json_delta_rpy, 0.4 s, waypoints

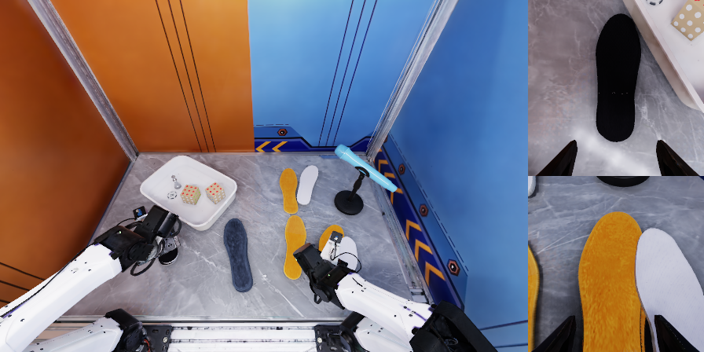R 225 -272 31, 63 -34 -70, -45 -89 3, 69. L 236 265 118, 44 26 -86, 51 -86 0, 76. Camera -61 -64 788, 65 0 -76, 0 -100 -1

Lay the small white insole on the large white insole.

{"right": {"position": {"x": 45.0, "y": 7.6, "z": 49.9}, "rotation": {"roll": 0.7, "pitch": 0.4, "yaw": 0.9}, "grip": 0.76}, "left": {"position": {"x": -0.1, "y": 0.3, "z": -0.1}, "rotation": {"roll": 0.1, "pitch": 0.0, "yaw": 0.0}}}
